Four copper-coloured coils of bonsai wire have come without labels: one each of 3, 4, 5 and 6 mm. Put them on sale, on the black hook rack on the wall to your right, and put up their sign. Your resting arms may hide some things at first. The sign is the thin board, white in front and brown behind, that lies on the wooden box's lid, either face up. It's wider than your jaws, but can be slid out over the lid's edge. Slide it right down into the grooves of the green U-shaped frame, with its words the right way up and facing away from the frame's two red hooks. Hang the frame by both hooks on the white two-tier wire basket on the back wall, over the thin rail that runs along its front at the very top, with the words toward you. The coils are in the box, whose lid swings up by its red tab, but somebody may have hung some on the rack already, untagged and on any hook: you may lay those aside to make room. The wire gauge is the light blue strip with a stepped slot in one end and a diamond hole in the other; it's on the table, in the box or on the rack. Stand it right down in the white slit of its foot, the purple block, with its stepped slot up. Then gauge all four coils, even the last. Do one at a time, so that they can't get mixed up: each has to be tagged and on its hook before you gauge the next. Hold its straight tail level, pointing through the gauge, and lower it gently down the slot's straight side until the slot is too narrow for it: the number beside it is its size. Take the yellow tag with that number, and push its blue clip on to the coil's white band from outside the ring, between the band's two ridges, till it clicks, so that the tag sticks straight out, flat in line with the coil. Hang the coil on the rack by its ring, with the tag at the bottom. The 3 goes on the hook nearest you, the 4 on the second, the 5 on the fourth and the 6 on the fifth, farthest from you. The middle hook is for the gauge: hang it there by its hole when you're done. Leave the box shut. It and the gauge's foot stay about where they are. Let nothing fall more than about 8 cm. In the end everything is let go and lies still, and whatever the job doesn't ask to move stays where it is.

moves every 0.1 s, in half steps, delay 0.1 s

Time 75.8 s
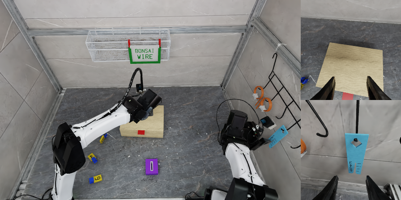C550 R624668338595527513514499401052 L488675384493571570599499510055

L501506498
L501506498
L501506498
L501506498
L501506498
L501504498
L503504500
L503504500
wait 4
R522504497500512500500 L501520476502504501500
R544510496500526500500 L499538453504508501500
R552510495503532500500 L495540445506508499500
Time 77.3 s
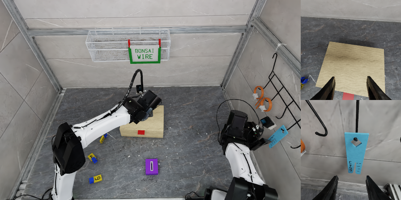C550 R626671337595528509510496401052 L486682381491573567600503509055

R547496499507524498500 L506514441515510494500
R540482498509516495500 L515494448523510487500
R534480496509512495500 L512490456523508487500
R535482505509508495500 L510498455523508487500
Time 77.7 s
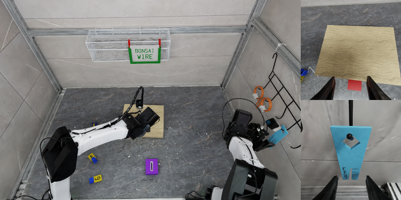C550 R632674336596529499500496400052 L485691369496573568600504502055

R531484509507504495500 L508502458521506489500
R531482512507500495500 L504504457520506491500
R522482515507498495500 L509488476520504491500
R516482515505498497500 L508482483519502489500
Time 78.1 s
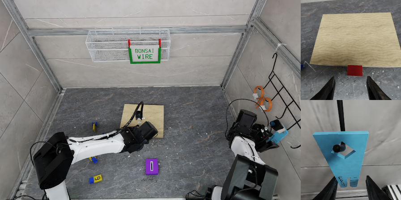C550 R635674335596528497497497400052 L485697360500570571600504496055

R509486515 L507480488517500491500
R507488513 L504484482516500492500
R508486512 L504486482513500493500
R507486511 L501484486513500493500
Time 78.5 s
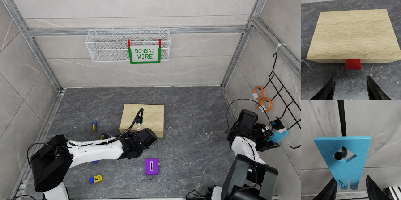C550 R636674336596528497498497400052 L486699357503568573600503494055

R507486511 L502482491513498493500
R505488507 L502480491513498493500
R502494504 L502482491512498492500
L500484490511498493500
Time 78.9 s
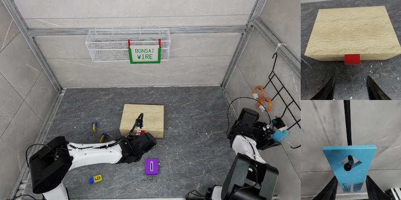C550 R637672337596527498498499400052 L486700355504567574600503492055

L499480494511498493500
L501476498511498493500
L502474501511496493500
L500474503509496495500
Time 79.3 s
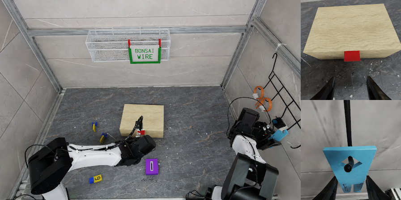C550 R637672337596527498498499400052 L486701354505566575600502492055

L500476503509496495500
L500476503509496495500
L500480503507496495500
L500486500
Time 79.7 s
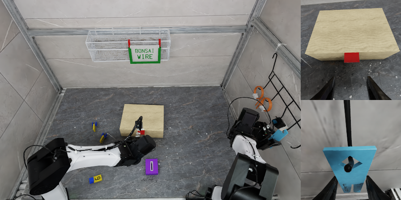C550 R637672337596527498498499400052 L486698354506564577600501492055

L499496502
hold
hold
hold
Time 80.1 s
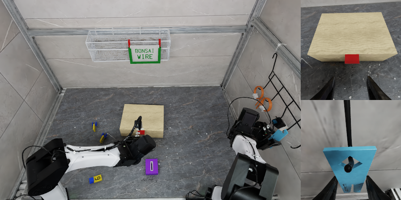C550 R637672337596527498498499400052 L486698354505563578600500493055

R501500498500500500460 L504518524
R500500500500500500460 L507534549
R500500500500500500464 L510538549
R500500500500500500464 L510544546
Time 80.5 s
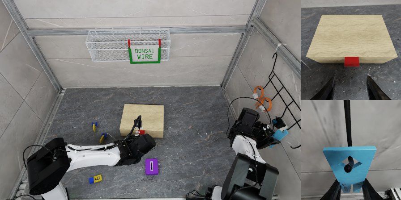C550 R637672337596527498498499400038 L485700358503562579600500496055

R500500500500500500464 L517534536
L521530535498506499500
L519532538
L518528529497506500500
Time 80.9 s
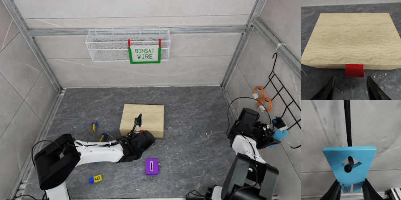C550 R637672337596527498498499400038 L485703363503561579600500496055

L516520518496506499500
R500496500 L516512512496506499500
R497492500 L515512510496506499500
R496488499 L514512508497506500500
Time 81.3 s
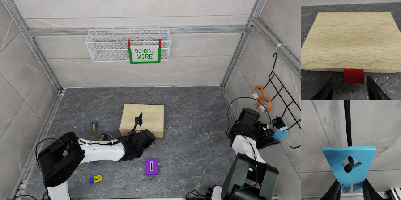C550 R637672337596527498498499400038 L486704364503561579600500496055

R494484498 L512514507496506502500
R492484497 L509514507
R487482497 L506510505
R484480498 L502506501
